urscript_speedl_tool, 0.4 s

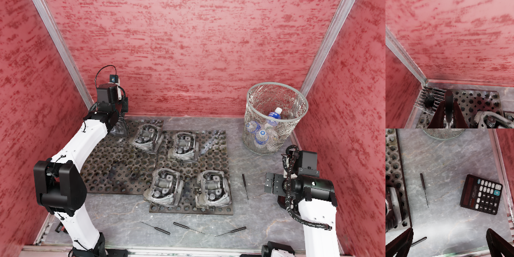R 315 678 336, 11 88 47, 98 -1 -21, 90. L -328 575 696, -20 36 91, 97 20 14, 8. Camera 882, 0 74 67, 100 0 0

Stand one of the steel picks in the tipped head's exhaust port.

speedl(in_tool([0.000, 0.000, 0.000, 0.00, 0.00, 0.00]), a=5) # right
rq_move(0) # right
speedl(in_tool([0.008, -0.033, 0.049, -0.01, 0.03, 0.00]), a=5) # left
rq_move(255) # left
